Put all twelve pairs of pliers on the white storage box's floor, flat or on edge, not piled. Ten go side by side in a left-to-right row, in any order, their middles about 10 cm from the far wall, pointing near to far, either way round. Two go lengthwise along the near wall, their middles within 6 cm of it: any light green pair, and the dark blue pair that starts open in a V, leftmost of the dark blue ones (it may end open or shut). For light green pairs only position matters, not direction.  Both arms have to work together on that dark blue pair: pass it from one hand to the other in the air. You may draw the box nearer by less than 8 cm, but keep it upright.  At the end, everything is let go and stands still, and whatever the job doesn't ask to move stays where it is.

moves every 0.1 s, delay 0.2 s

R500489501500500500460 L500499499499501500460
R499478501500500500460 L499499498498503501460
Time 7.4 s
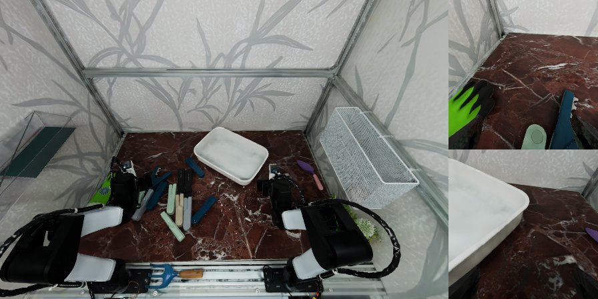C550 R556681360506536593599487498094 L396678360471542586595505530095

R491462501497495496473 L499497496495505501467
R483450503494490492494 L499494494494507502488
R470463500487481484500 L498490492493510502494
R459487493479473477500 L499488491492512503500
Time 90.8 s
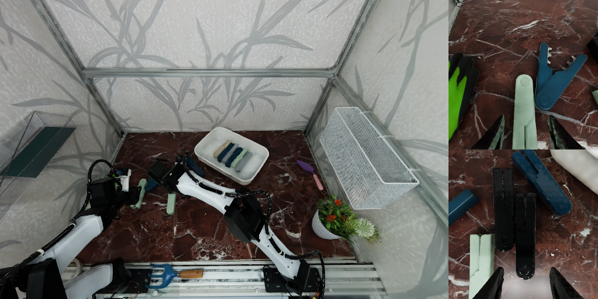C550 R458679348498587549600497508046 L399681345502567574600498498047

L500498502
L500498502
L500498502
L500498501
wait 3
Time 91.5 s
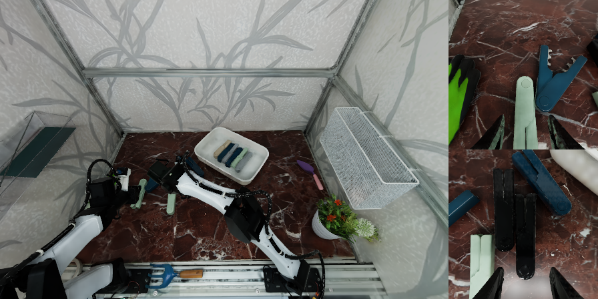C550 R457679348498587549600497508046 L399680345502566575600498499047

R500512498 L500513499500500500507
R500522497 L500523498500500500507
R501529495 L500532496
R500520497 L500531492
R497513500501500503500 L500525494
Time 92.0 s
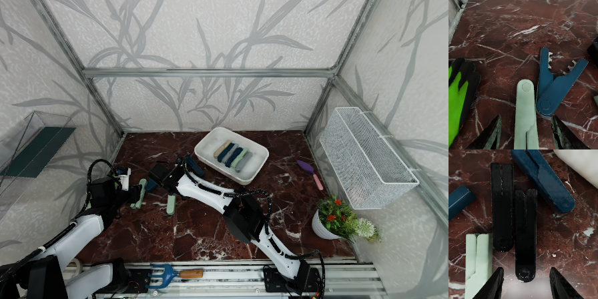C550 R458683347500587548600496508046 L399682346502565576600499498053

R496509502501500504500 L499518497
R499512501 L499520496
R500512500 L500521494
R500508500 L500517494
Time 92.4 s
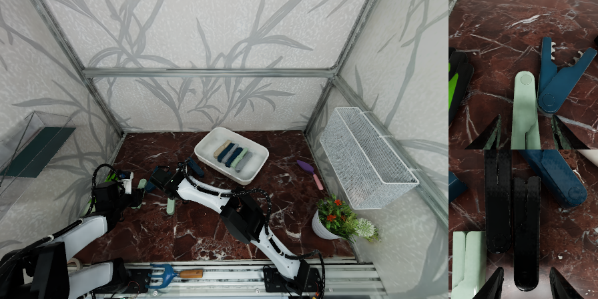C550 R458689347499587549600496508046 L399688346502565576600498498053

R499507500 L500516494
R500509500 L500517494
R501511499 L500520492
R502513499 L500521491497500500500
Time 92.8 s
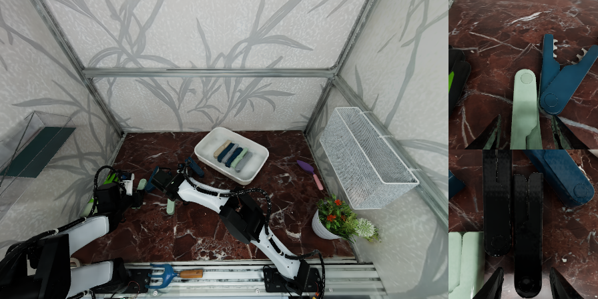C550 R457691347498587549600498508046 L399690346502564577600499498053

R502511499 L500517491
R501509499 L500513492
R502508499 L500511492
R502507499 L500512491497500500500
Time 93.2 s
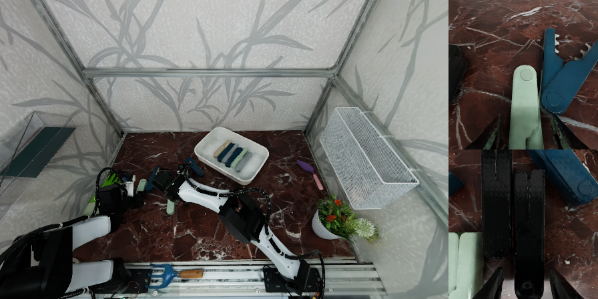C550 R457692347498587549600498508046 L399692346502564577600499498053

R502507498 L500513490496500500500
R503508498 L500513490496500500500
R503507498 L501512491496500499500
R501504499 L500508495
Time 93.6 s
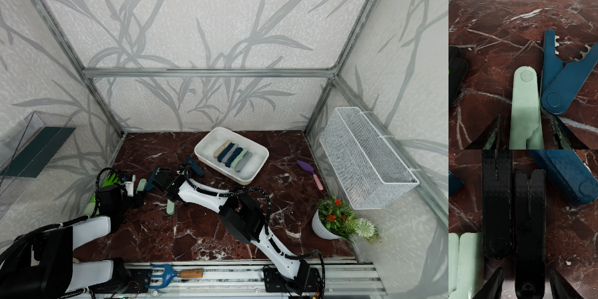C550 R457693347498587550600498508046 L399693346502564577600499498053

L500503498
L501501499
hold
hold
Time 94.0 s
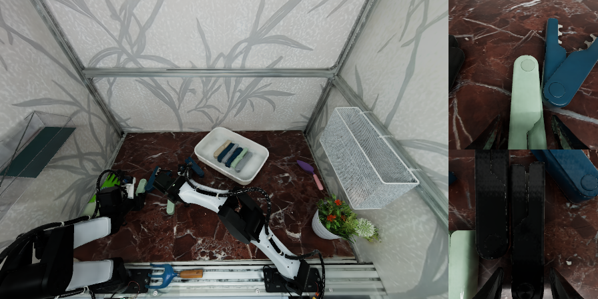C550 R458694346498587549600498508046 L399695344502566575600498499053

hold
hold
R500499500501500500478 L501500500500500500470
R500499500501500500478 L501500500500500500470
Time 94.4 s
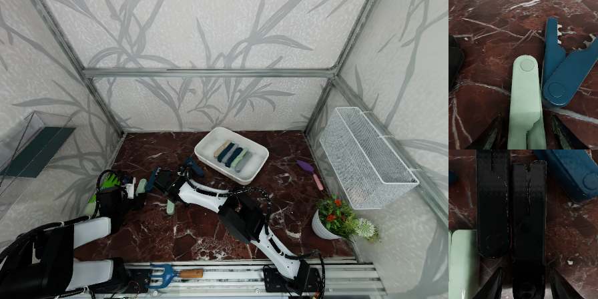C550 R458695346498587548600498508046 L399695344502566575600498499053

R500499501501500500488 L500500500500500500484
R501499501500500500493 L500500500500500500494
R501499501500500500493 L500500500500500500494
R500499500500500500493 L500500499500500500494
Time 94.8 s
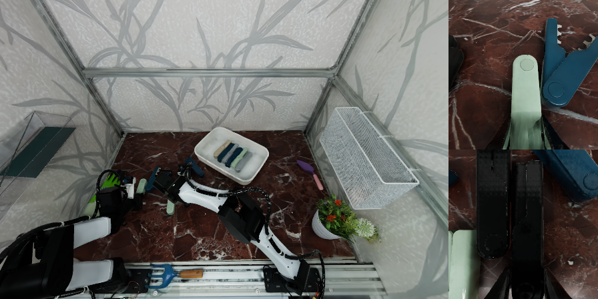C550 R457695346497587549600498508032 L399695344502566575600498498029

L500500500500500500504
hold
R500489501
R500479501
R501459501 L500492500
R500442502501501501490 L500483501
R513429507501506501490 L502467504
R527424510500510500490 L504453510501501500500
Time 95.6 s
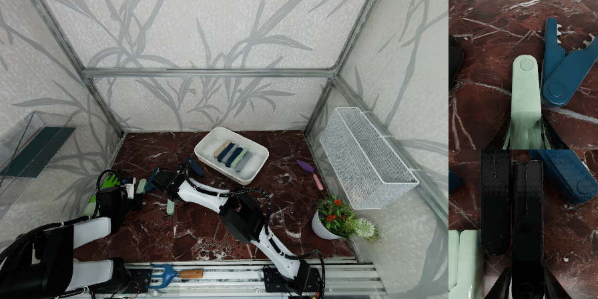C550 R457688347497587549600498508032 L399695343502567574600498498030

R551437518499516499490 L511443522501504500500
R570450527499519498490 L520444527500506500500
R583466530499521497490 L530454530497509500500
R584473530500521498490 L534461531496510500500
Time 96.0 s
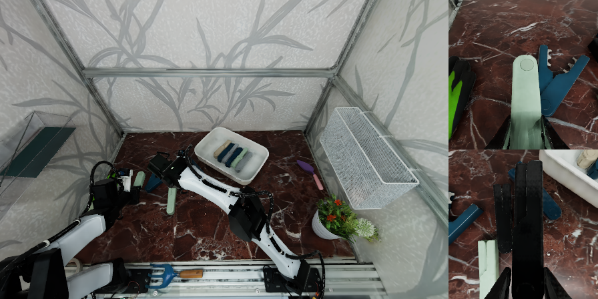C550 R464670353500587549600501497032 L402678350505563577600499494030

R581479526501520499490 L537472535495512500500
R578482523502519500490 L539477538496514500500
R577487521503518501490 L542482541497515500500
R576490520505518502490 L546484543498517500500
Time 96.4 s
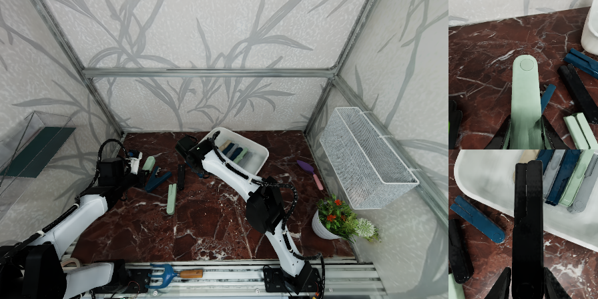C550 R488666361512589545597498477032 L413668360515565575598499482030

R574498518506518503490 L550487544500518500500
R571504516506518503490 L551489544501519500500
R558510514507516503490 L552492543501518500500
R548512513507513503490 L553494544502518500500
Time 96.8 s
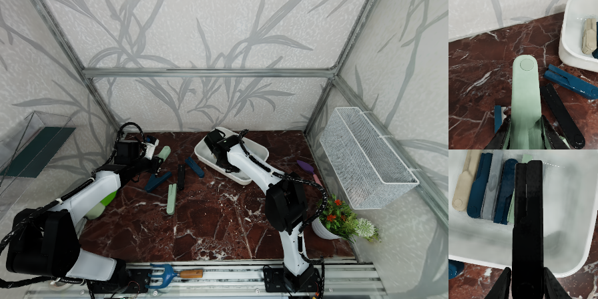C550 R517670366523589539589497455032 L429665376529567568593498463030

R532510511507510503490 L548495539502515500500
R522506510507507503490 L543497534502513500500
R509496509508504503490 L533497525501509500500
R504490507507502502490 L526496520501507500500
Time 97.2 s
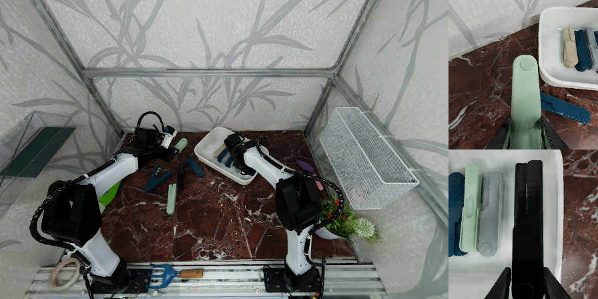C550 R530678367527589536583497444031 L443665387538567564587498450030

R501485506506501502490 L517496512501505500500
R501484505505501501490 L510495507501503500500
R502485503504501501490 L506495504
R502485503504501501490 L505495505
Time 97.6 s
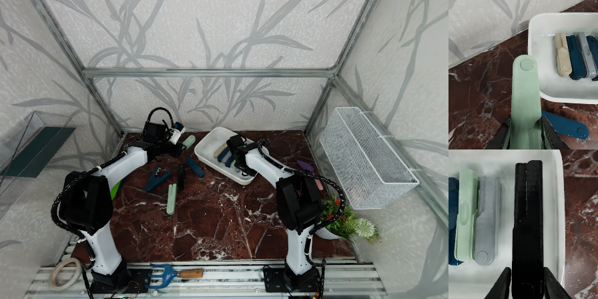C550 R531680368527588538582500443031 L450666393542567561584498445030

R502486503504501501490 L505494505
R502490502503501500490 L505494506
R502496502 L505495505
R502500502 L504498503
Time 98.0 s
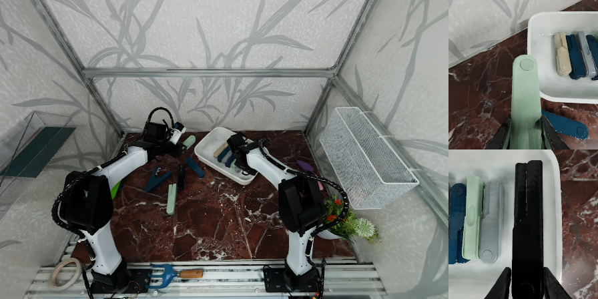C550 R531676368526588541582503443031 L450665393542567561583498445030

L502500500
hold
hold
hold
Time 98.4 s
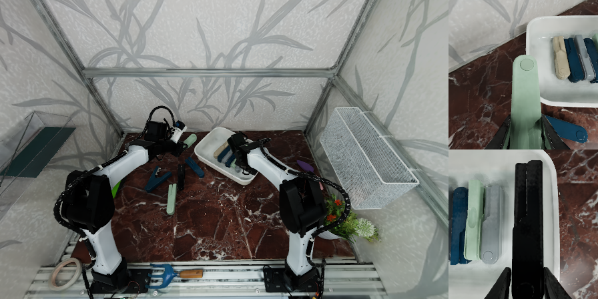C550 R532676369526587541582502442031 L451664394543566561583498444030

hold
R497514507501500502504
R495526511502500504500
R495531512502500504490
R496540507
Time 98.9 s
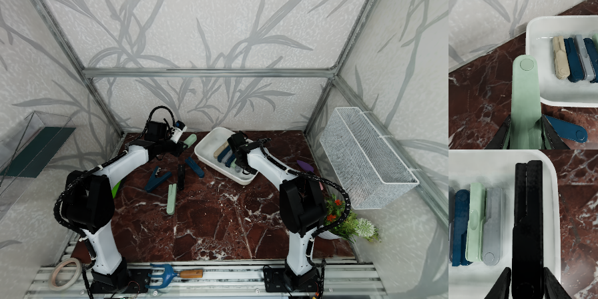C550 R532676370526586543581505442032 L451664394543566561583498444030

R495541504497499501490
R495534501497498501504
R496528499497498501500
R497525497496498501490
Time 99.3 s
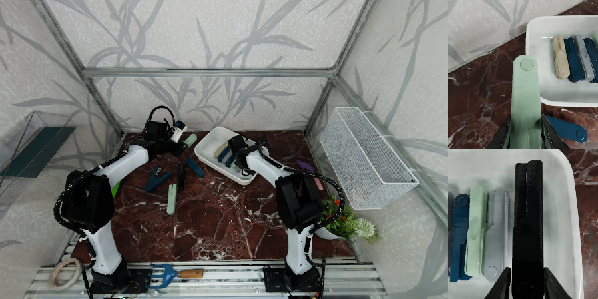C550 R531682374525585546581508441032 L451664394543566561583498444030

R495522498496498501490
R493521498495498501490
R491520498495498501504
R489517500495498501500
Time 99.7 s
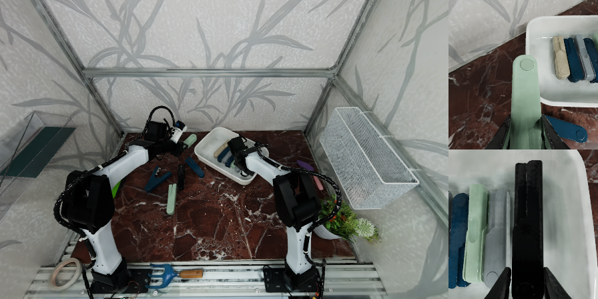C550 R531685375525585547581508442032 L451664394543566561583498444030

R489513500496498501490
R488512501497498501490
R489513499496498501490
R489514498495498501490
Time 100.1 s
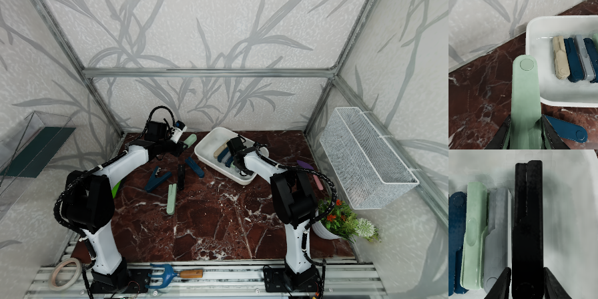C550 R530687376525585546580509441032 L451664394543566561583498444030

R490513496495498500504
R492513494495498500500
R493513493495498500490
R494513493495498500490
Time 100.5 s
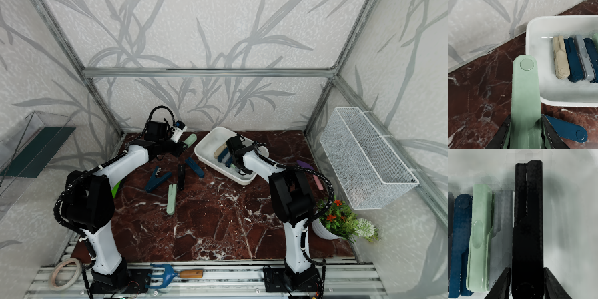C550 R529687378525585547580509441032 L451664394543566561583498444030

R494513493495498500490
R494512494496498500504
R496507496497499501500
R498503498499499501490
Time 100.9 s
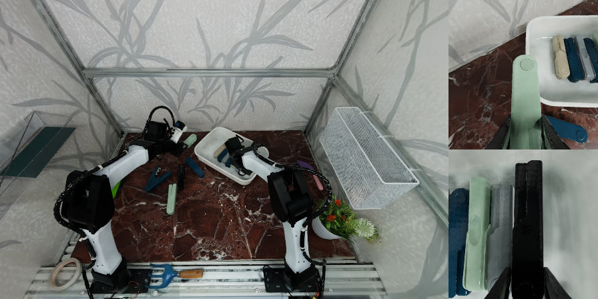C550 R528689377525586545581507442032 L451664394543566561583498444030

hold
hold
R500500500500500500504
R500500500500500500516
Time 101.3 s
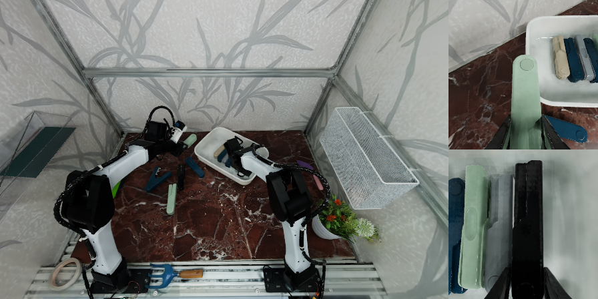C550 R527690376524587543581506442032 L451664394543566561583498444030

R500500500500500500516
R500500500500500500510
hold
hold
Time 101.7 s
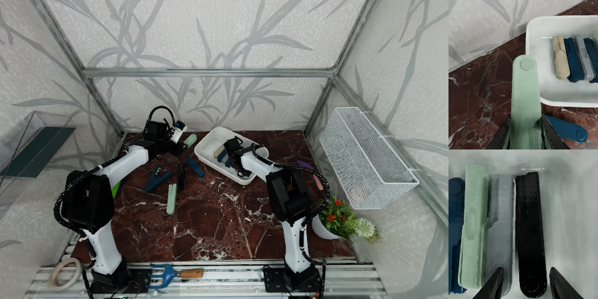C550 R527690376524587543581506442046 L451664394543566561583498444030

hold
R499490499 L500494501
R498481497500498500500 L500488501
R493471493497489500500 L506479509
R488464489496480500500 L511471517502501500500
R482461486495469500500 L521479527503501501500
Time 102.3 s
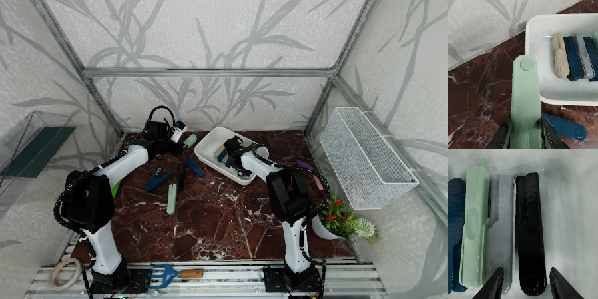C550 R527689376524587543582506443046 L451664393543567560583498444030

R479462485495461500500 L529499530500502502500
R477469484496456499500 L533522530497501504500
R477477482496453498500 L532533530496500505500
R478483480497452498500 L530535527497500505500
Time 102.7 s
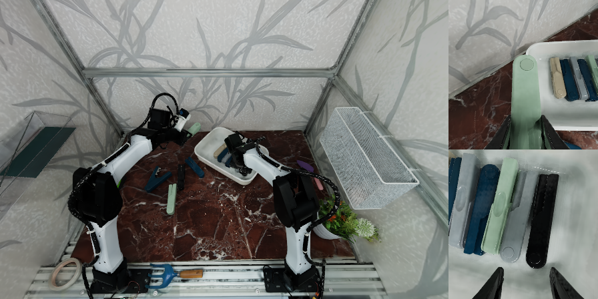C550 R523681373511590543594504466046 L459654403545562564581501441030

R478486479499451498500 L529531527499499504500
R478486479502451499500 L529530524501499504500
R477483481505451500500 L530531523501499504500
R478482484508455501500 L527531518501499503500
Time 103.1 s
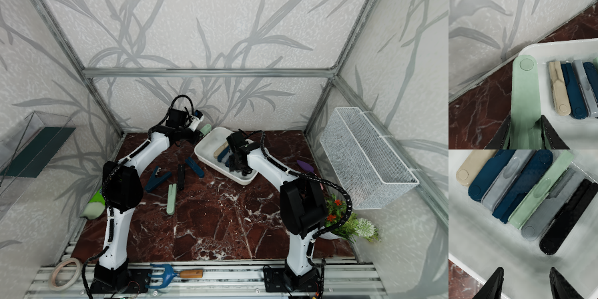C550 R517677369494591540600503509046 L470664412545565561579503439030

R480481487509459501500 L524531515500498503500
R484484489508467502500 L516527510500498503500
R486486492508474502500 L511520509501497502500
R491489494506482502500 L504513506500497502500
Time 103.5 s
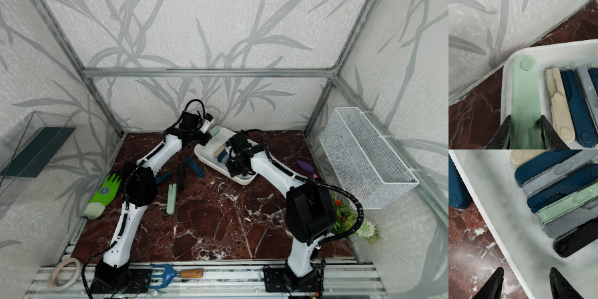C550 R512674365479590537588502547046 L480672417545566561578505437030

R494490496505489502500 L501506506
R496490498504493502500 L500503506
R497490498503495502500 L499505503
R498491498503496503500 L499508502
